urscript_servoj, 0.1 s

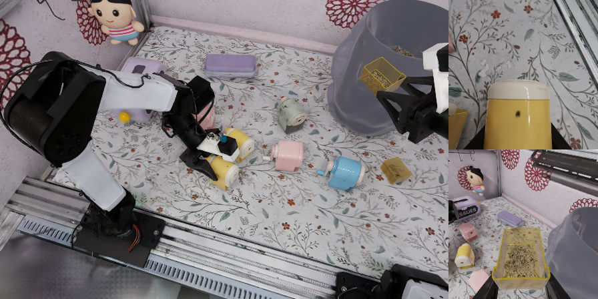R joints 0 53 52 -20 -43 -21, 287 -186 317, 69 68 -27, 72 -68 13, 47. L joints -21 92 47 -46 42 86, 186 115 57, -23 -62 -75, -95 31 4, 47. Camera -134 -5 695, 50 16 -85, 28 -96 -2
servoj([0.0077, 0.9197, 0.9061, -0.3558, -0.7420, -0.3672]) # right
rq_move(123) # right
servoj([-0.3634, 1.5990, 0.8193, -0.8016, 0.7271, 1.4952]) # left
rq_move(121) # left

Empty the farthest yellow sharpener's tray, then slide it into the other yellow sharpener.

servoj([-0.1736, 1.0837, 1.1217, -0.3799, -0.8780, -0.4896]) # right
rq_move(162) # right
servoj([-0.3640, 1.6416, 0.8113, -0.7174, 0.7331, 1.4920]) # left
rq_move(171) # left
